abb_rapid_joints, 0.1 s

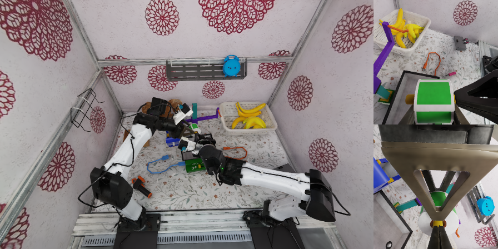R joints 63 83 62 4 47 -49, 292 15 307, 95 26 -17, 27 -43 86, 0. L joints -19 93 93 -49 49 29, 327 49 312, 14 -86 -50, -95 -25 17, 40. Camera -121 67 881, 64 -1 -77, -3 -100 -2
T_ROB_R: MoveAbsJ [63.1,82.7,61.7,4.3,47.5,-48.7], vmax, fine, tool0;
T_ROB_R: g_MoveTo 0.0;
T_ROB_L: MoveAbsJ [-19.4,93.2,93.1,-49.4,49.2,29.4], vmax, fine, tool0;
T_ROB_L: g_MoveTo 39.8;

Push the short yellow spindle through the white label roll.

T_ROB_R: MoveAbsJ [62.8,83.1,62.0,4.7,46.8,-49.5], vmax, fine, tool0;
T_ROB_L: g_MoveTo 0.0;
